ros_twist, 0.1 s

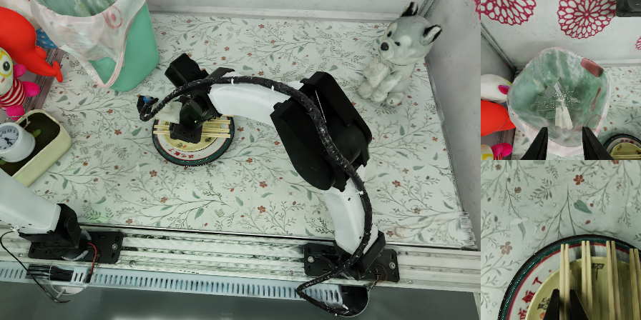R 276 114 58, 0 56 -83, 100 0 0, 8. L 435 319 374, 77 -5 -64, -6 -100 1, 35. Camera -98 -76 717, 43 3 -90, 6 -100 -1

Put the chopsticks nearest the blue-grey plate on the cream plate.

right_twist: {linear: {x: -0.001, y: -0.005, z: -0.001}, angular: {x: 0.00, y: 0.00, z: 0.00}}
right_gripper: {position: 0.000}
left_twist: {linear: {x: -0.164, y: -0.063, z: -0.119}, angular: {x: -0.07, y: -0.30, z: -0.18}}
left_gripper: {position: 0.036}
